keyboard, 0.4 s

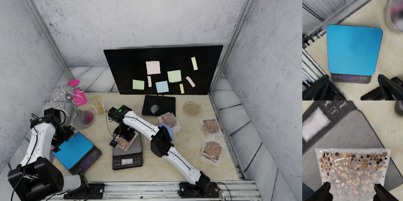R -170 812 400, -10 99 -13, -87 -2 50, 59. L -481 733 343, -17 98 10, 52 0 85, 87. Camera 882, -1 75 66, 100 1 0

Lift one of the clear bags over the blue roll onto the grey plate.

R> d1 f1 s1 x40
